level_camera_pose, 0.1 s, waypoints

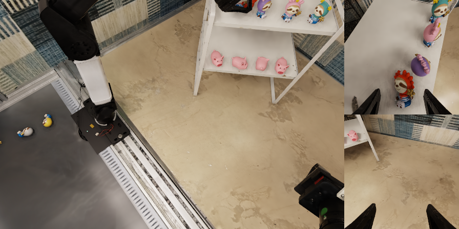R 314 437 63, 50 58 64, 79 -1 -61, 73. L 154 332 441, 67 72 17, 23 2 -97, 58. Camera 700, 0 91 42, 100 0 0
R579609266550558564579499439073 L539583360567572517523502403058

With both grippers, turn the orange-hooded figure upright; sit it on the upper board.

R579609266550557565579500439074 L542586361565574517523502403060
